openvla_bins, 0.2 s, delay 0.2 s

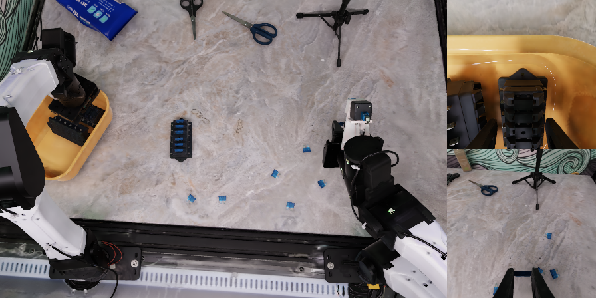R 245 -48 756, 0 -68 73, 100 -3 -3, 17. L -350 -98 897, -13 23 97, 45 -85 26, 50. Camera 845, -3 -31 -95

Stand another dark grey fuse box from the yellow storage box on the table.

128 128 128 128 128 128 7 128 128 128 128 128 128 69
